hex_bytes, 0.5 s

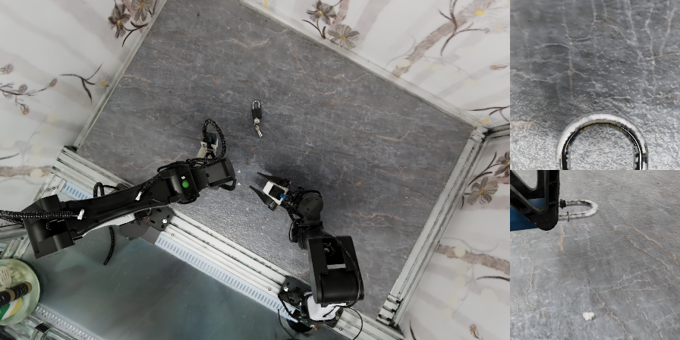R 15 865 8, -85 15 50, 50 0 86, 44. L -129 850 47, 9 97 24, 97 -3 -24, 37. Camera 920, 1 100 5, 100 -1 0

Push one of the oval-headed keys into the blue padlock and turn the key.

8008087F67FD80A7E98838038167FC7FF813800BD2
